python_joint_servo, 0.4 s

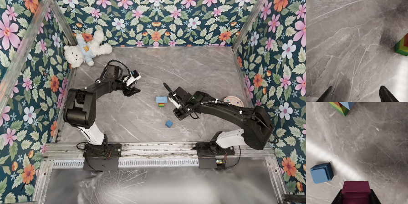R joints 49 75 49 -49 4 12, 181 -119 78, 21 13 -97, 59 -81 1, 30. L joints -11 95 53 -13 41 42, 352 125 87, 29 -72 -64, -92 -38 2, 60. Camera -197 32 959, 46 0 -89, -2 -100 0
right.servo_j([0.852, 1.316, 0.849, -0.855, 0.064, 0.207])
right.gripper.move(0.030)
left.servo_j([-0.185, 1.667, 0.925, -0.226, 0.708, 0.742])
left.gripper.move(0.060)

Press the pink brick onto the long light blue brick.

right.servo_j([0.783, 1.738, 1.564, -1.207, -0.109, -0.581])
right.gripper.move(0.000)
left.gripper.move(0.061)
